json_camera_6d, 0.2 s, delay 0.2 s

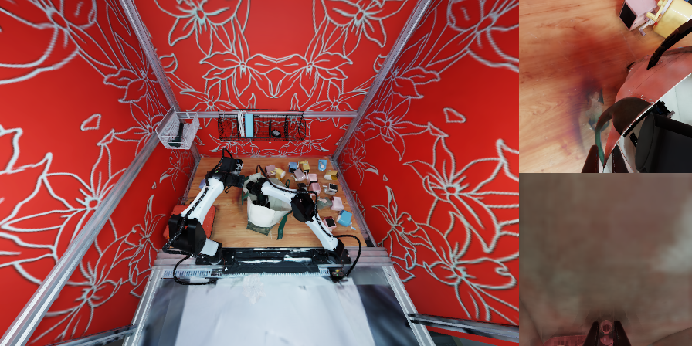R 7 261 904, -4 86 51, 100 8 -5, 10. L -108 48 844, 28 13 95, 94 16 -30, 10. Camera 879, 1 -64 -77
{"right": {"position": [0.007, 0.261, 0.904], "rotation": [0.084, -0.506, 0.858, 0.996, 0.078, -0.051], "gripper": 0.010}, "left": {"position": [-0.108, 0.048, 0.844], "rotation": [0.189, -0.979, 0.079, 0.940, 0.157, -0.302], "gripper": 0.010}}

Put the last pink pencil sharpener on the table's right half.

{"right": {"position": [0.036, 0.191, 0.867], "rotation": [-0.417, -0.612, 0.672, 0.905, -0.210, 0.370], "gripper": 0.000}, "left": {"position": [-0.108, 0.048, 0.844], "rotation": [0.188, -0.979, 0.078, 0.940, 0.157, -0.302], "gripper": 0.000}}
